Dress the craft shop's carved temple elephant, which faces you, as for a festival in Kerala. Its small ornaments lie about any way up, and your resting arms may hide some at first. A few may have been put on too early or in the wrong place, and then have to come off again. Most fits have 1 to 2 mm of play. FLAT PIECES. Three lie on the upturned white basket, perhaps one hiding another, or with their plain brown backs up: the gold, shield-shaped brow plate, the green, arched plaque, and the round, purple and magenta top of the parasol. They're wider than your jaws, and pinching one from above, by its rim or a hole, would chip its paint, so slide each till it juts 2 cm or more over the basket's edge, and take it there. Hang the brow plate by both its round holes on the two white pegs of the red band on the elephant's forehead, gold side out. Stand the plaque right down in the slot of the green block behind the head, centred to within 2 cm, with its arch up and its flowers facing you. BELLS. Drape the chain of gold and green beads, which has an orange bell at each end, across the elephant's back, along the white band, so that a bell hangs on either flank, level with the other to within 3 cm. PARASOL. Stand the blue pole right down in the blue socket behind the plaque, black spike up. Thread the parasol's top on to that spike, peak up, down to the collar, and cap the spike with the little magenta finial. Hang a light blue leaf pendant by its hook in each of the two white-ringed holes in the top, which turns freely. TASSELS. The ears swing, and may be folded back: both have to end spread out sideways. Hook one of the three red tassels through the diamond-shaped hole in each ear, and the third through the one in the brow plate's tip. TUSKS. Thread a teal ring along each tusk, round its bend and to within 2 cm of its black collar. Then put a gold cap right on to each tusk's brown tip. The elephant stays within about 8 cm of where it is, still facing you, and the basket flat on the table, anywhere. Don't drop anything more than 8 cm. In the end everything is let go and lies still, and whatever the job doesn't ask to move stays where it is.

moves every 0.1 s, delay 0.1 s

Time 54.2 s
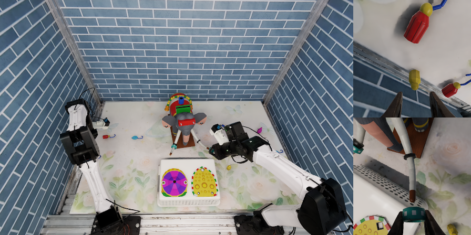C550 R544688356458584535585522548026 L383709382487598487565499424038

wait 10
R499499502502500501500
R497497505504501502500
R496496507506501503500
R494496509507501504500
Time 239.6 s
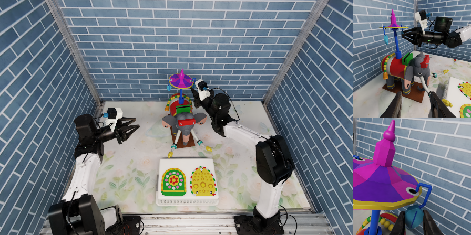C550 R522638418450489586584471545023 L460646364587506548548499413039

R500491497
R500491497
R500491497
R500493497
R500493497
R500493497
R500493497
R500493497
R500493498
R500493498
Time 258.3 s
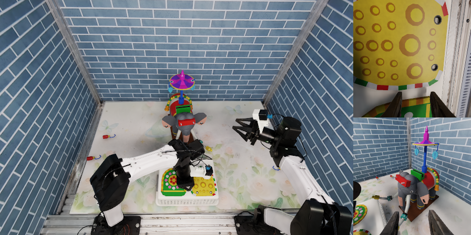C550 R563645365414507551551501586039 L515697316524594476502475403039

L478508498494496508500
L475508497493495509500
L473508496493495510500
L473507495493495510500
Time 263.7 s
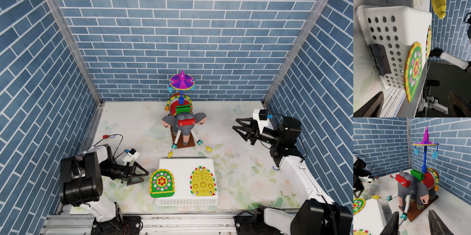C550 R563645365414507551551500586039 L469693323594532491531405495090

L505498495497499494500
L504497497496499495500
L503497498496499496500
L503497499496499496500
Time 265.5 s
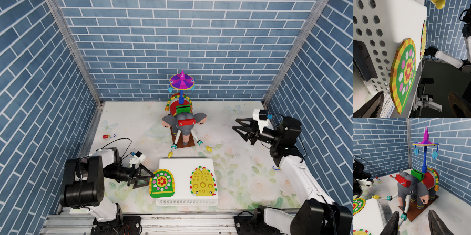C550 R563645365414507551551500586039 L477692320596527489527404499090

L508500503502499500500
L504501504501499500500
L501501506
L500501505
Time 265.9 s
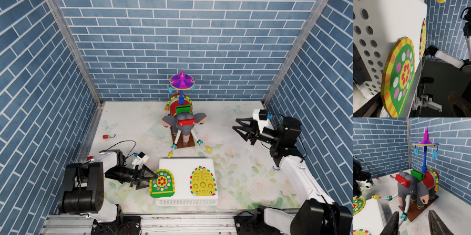C550 R563645365414507551551500586039 L478692319596527489527404500090

L500501505
L500501505
L500501505
L500501505
L500501504
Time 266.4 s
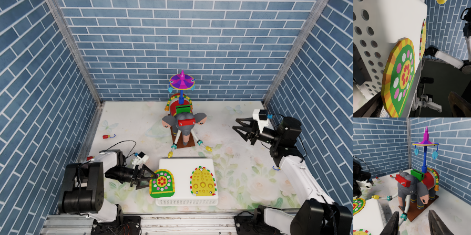C550 R563645365414507551551500586039 L478692320596527489527404499090

L500501503
L500500502
hold
hold
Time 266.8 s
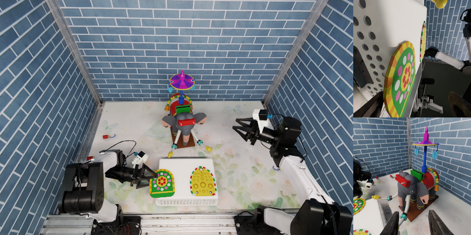C550 R563645365414507551551500586039 L478692321596527490527404498090

L500500500500500500460
L500500500500500500460
L500500500500500500460
L500500500500500500460
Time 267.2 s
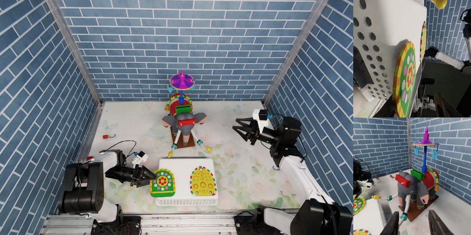C550 R563645365414507551551500586039 L478692321596527490527404498042

L500500500500500500460
L500500500500500500478
hold
hold
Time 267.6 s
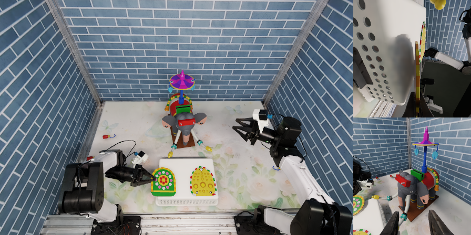C550 R563645365414507551551500586039 L479692321596526490526403498004

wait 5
L499485498
L499469497498501501497
L500457499505506504497
L502452502512511508497
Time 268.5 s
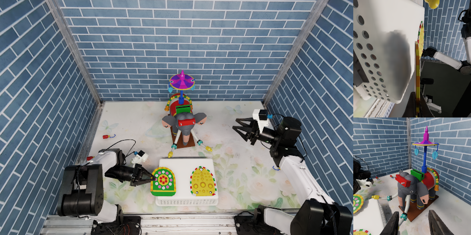C550 R563645365414507551551500586039 L478686321596527490527404497004

L507453513524517510497
L512456522533522511497
L516450537543520507497
L518445547548517503497
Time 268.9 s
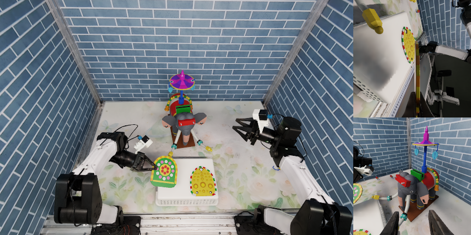C550 R563645365414507551551500586039 L483670329590540483531414460004

L518441552548512495497
L519437555548510490497
L518439559547509487497
L519439563547509485497
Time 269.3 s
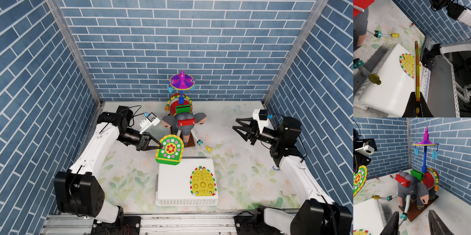C550 R563645365414507551551500586039 L488652346591541492521440423004

L520441567549509484497
L521443570550508484497
L522448575552506486497
L522451579553504488497
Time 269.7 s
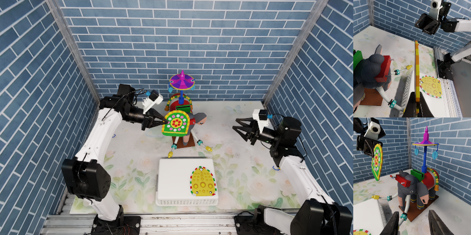C550 R563645365414507551551500586039 L494638367595531502510476403004

L522467581552499492497
L522480582550494494497
L519493565542492495497
L516500551534492496497
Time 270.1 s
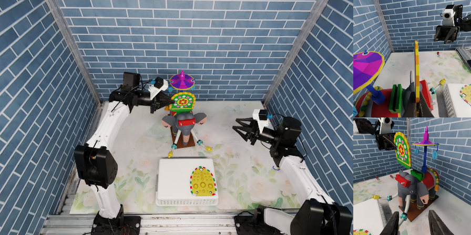C550 R563645365414507551551500586039 L501635389597521514510517402004

L509508531523495497497
L505511517515497498497
L502512509509498498497
L501511506506498499497
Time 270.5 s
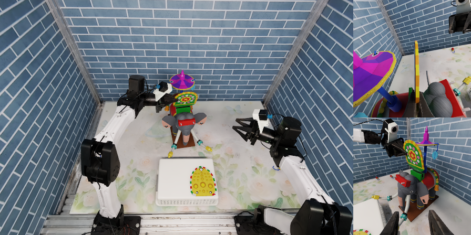C550 R563645365414507551551500586039 L503643394597519518513527405004

L501501506506498499497
L501494506506498499497
L500493505505498499497
L500493505505498499497
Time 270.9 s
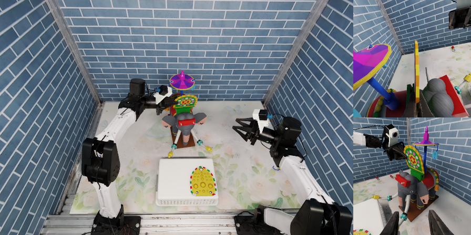C550 R563645365414507551551500586039 L503645394597518518512528405004

L500493505505498499497
L500493505505498499497
L500493504505498500497
L500494503504499500497
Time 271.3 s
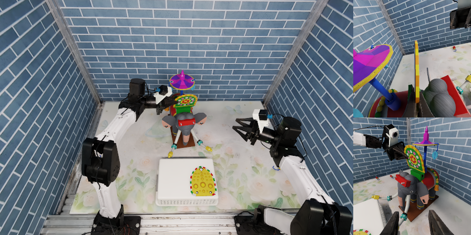C550 R563645365414507551551500586039 L503644395597517519514530406004

L500496502
L500496501
L500497500
L501497500
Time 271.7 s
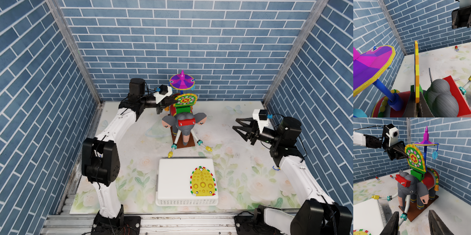C550 R563645365414507551551500586039 L503644395596517520514531406004

L500497500
L500497500
L500497500
L500497500
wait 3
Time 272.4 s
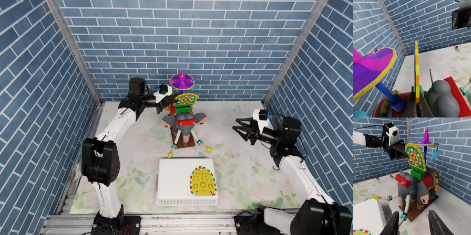C550 R563645365414507551551500586039 L503643395596517520514532406004

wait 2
L497502501498501498497
L494503502496501496497
L494506502496501496497
L496510502495501497497
L495513502494501498497
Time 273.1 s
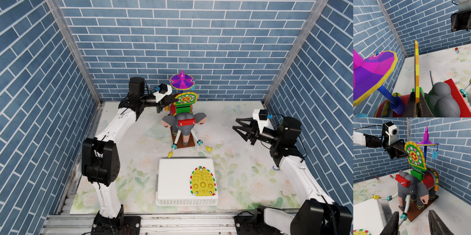C550 R563645365414507551551500586039 L503642395597514519514533407004

L495513502495500499497
L496513502495500499497
L496513502495500499497
L496513502495500499497
